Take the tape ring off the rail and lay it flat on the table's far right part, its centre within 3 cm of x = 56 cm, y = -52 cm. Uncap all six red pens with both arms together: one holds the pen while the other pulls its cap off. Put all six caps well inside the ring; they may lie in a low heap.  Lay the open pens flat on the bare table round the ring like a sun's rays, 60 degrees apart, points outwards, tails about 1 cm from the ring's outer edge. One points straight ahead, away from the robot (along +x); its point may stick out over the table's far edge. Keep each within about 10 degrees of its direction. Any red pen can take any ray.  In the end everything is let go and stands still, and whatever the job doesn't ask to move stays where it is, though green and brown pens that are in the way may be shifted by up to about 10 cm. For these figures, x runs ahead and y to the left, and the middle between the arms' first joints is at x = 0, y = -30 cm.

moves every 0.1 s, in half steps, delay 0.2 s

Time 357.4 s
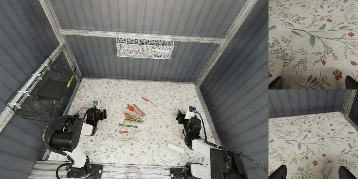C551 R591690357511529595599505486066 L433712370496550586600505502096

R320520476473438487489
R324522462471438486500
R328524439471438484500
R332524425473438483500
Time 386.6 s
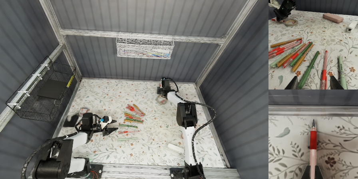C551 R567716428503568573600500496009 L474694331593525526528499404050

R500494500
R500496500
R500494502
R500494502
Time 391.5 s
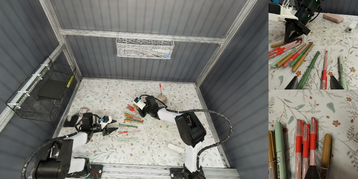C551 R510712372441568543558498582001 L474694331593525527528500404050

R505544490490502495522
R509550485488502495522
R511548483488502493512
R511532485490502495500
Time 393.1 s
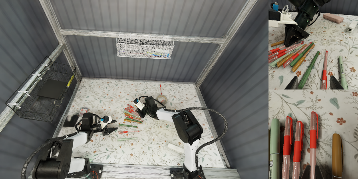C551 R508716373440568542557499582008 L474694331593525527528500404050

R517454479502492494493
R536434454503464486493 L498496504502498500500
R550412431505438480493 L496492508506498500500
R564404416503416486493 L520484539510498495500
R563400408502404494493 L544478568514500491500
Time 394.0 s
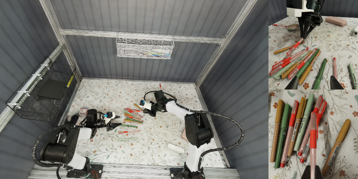C551 R524705361436576511514497599008 L481694341594521525525502403050

R526454455497464524493 L606502536505502482500
R506462464499476518493 L595508523501500488500
R492468470499486514493 L587502509500502492500
R485470477499490512493 L584508503496504496500
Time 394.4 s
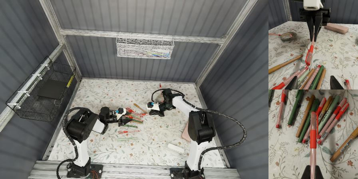C551 R533701355430571493490500600008 L500697348597513519519501402050

R485472483499492512493 L554512499494502500500
R485472485499494510493 L526514499494500502500
R487474489498496508493 L504518500492496502500
R492480494500498506493 L498520502492496502500
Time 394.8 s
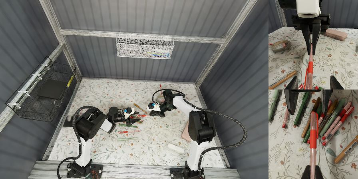C551 R533700353428569490486500599008 L513696348599509515514503401050

R496484498 L500520502492496502500
R500488500 L500520500494498502500
R500490502 L500518498494498502500
R502492502 L500512498
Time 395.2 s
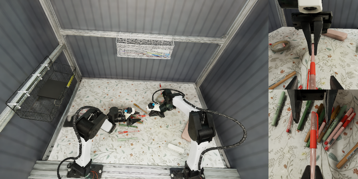C551 R531698352427567487484501599008 L513696348598509515515502401050

R502492502 L500506498
R502494502 L500504496
L500504496
L500504496
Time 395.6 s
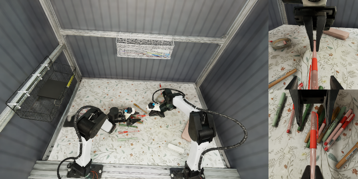C551 R531697352426566488484500599008 L513698349598510517517500401050

L500504496
L500502496
hold
hold
hold
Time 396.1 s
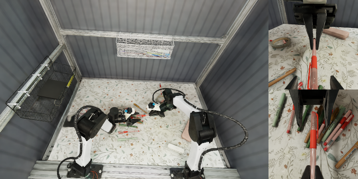C551 R531697352426566488484500599008 L513698349598511517517500401050

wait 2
L500498500502500500460
L500498500502500500460
L500498500502500500469
L500498498500502500488
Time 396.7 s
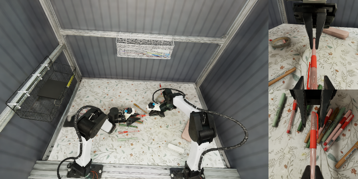C551 R531697352426566488484500599008 L512698349598511517517499401022

L500498498500502500489
L502498498500502500489
L502498498500502500489
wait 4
R539510510500504494493 L484498499
R577518518501506486493 L466498500500500500490
R605522522501508482493 L458500496
R630526529501510476493 L448500497
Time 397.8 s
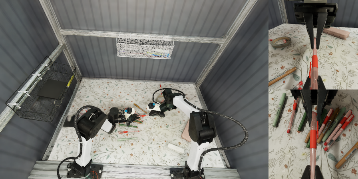C551 R532697352426566488484500599008 L512698349598511517517499401012

R617526520497506478493 L458490496
R596528503493500480493 L466482494508500498490
R594532527491526474493 L478482497508500498490
R605530560492556466493 L486482501508500498490
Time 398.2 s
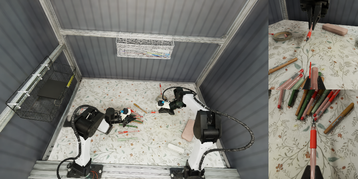C551 R551698359432573499493495600008 L505700348598513517517496402012

R610514604500594470493 L505496522502494502490
R610498636509620475493 L518510543494488506490
R602472643518634491493 L543514588490478509490
R600452643526640503493 L561522625487470513490
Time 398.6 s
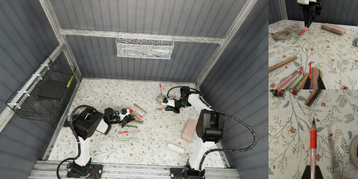C551 R566702368445582515521496598008 L504700348598513516517496402012

R597442631531638518493 L580530646483464517490
R597438621536632530493 L587536654479460519490
R575460584526604533493 L593536655477454521490
R553480551516576531493 L596538651475452523490
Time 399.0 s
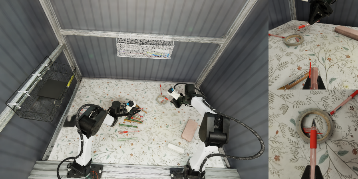C551 R579698385467579551575489565008 L516699365596516525526496403012

R530486528509546522493 L600538639475450525490
R517486519509526512493 L599538631477448527490
R513482515508514504493 L594540609480446529490
R511486511508510500493 L587542591480446531490
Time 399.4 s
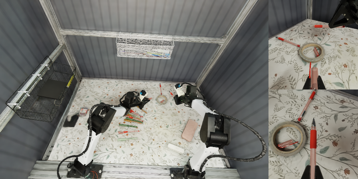C551 R586697392479573565594498533008 L536697387589523540542495409012

R508488508506506498493 L572546570482446531490
R508488508506506498493 L563548559484446531490
R506488506506502498493 L546552538487456525490
R504488504 L535554522493466518490
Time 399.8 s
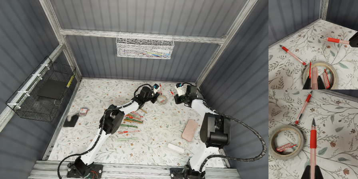C551 R587696393480572567596499529008 L556695399578532554558496419012

R502492502 L512574507491478517490
L502582506493484514490
L480592509489488515490
L471592512489490513490
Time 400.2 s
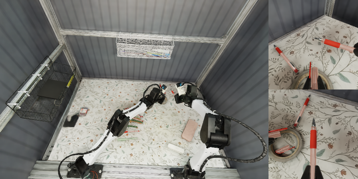C551 R587695393481570569596498528008 L566699399569539560566499425012

L475566511492492508490
L479548513494492506490
L481534517498492504490
L483530517498492504490
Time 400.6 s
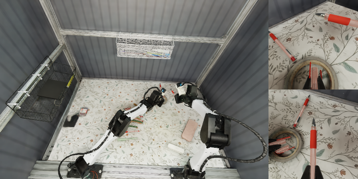C551 R588695393481570569596498528008 L564708398567546559567499426012

L483528517498492504490
L483528517498492504490
L485522517500492502490
L491508513500494500490
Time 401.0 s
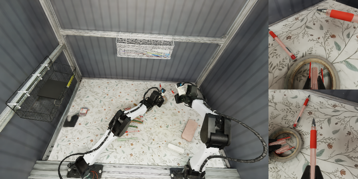C551 R588695393481570569596498528008 L564710398566547559567499426012

L498492508
L502488504
L502490502
L502496500
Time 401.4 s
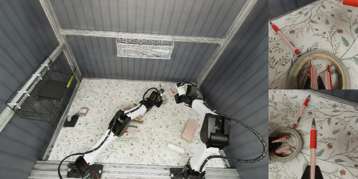C551 R588695393481570569596497528008 L562713399564548560569499428012

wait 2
L502498500502500500514
L502498500502500500513
L502498500502500500511
hold
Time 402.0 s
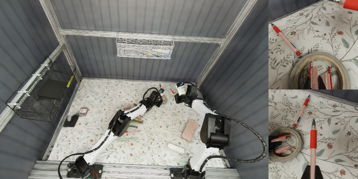C551 R588695393481570569596497528008 L562713400563548561569499428018

hold
hold
hold
hold
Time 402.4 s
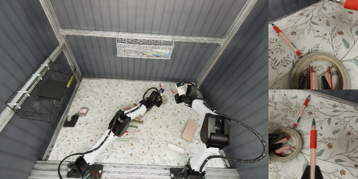C551 R588695393481570569596497528008 L562713400563548561570500428023

R502506498496504502493 L500452508506500494500
R504510494494508502493 L497408516513500489500
R516526507482538507493 L479384519515508489500
R529542520468568510493 L459362520517516489500
R545544546468606510493 L416352511516528493500
R547546562470632508493 L388354498516538493500
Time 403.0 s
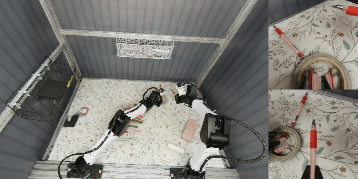C551 R589696393486573567598500521008 L560710401564547561569500428024

R543542556484648503493 L358382476512540495527
R544534544498658496493 L347410458510542495527
R538522528519654487493 L348436430508542496514
R533512520535648476493 L355450410508542494500
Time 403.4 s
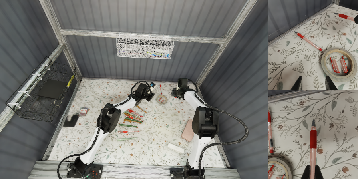C551 R592699405518579558594504466008 L539697403570546555561502421043

R516526507533614474493 L368452387507542490500
R504538504529582472493 L375448375509542487500
R503562486509550477493 L386448362511540483500
R505572486497528482493 L392452352513540481500
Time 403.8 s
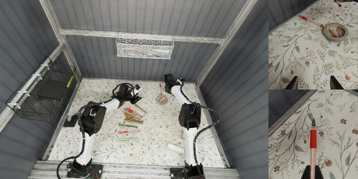C551 R591701414554570547558509419008 L511696391576548544551499414050

R507574488491514490493 L403464339513538479500
R506570492492506496493 L411472331513536477500
R504550496496504496493 L422478322513534475500
R504540496496504496493 L430480318515532473500
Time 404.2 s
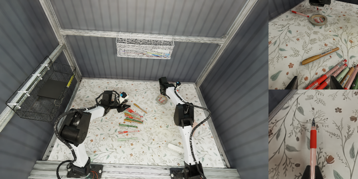C551 R590710413562567540548508412008 L490695370583543535540497409050

R502536496496504496493 L446486325515528473500
R502534496496504496493 L457490334515524473500
R502534496496504496493 L473490379513518479500
R504532496496504494493 L484486419513512487500
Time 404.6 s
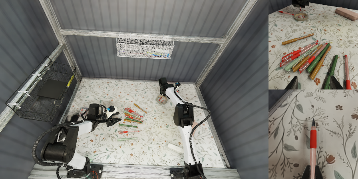C551 R590711413562568539547508412008 L477696345590533529533496406050

R504526498498504494493 L496482456512510491500
R504508500 L500486468508508494500
R504496500 L503492474504508494500
R504496498 L503494476500508494500
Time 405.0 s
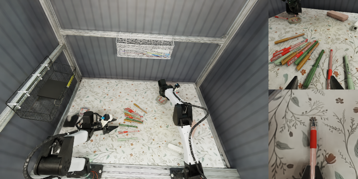C551 R590716412563568537547505412008 L473695335592528529530500405050

R502496498 L503494476500508494500
L503494476500506494500
L501496478498506496500
L501496486
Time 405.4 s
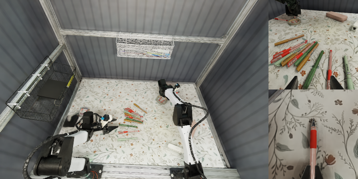C551 R591715412564567537546506411008 L474695334592526528529501404050

L500498494
hold
hold
hold
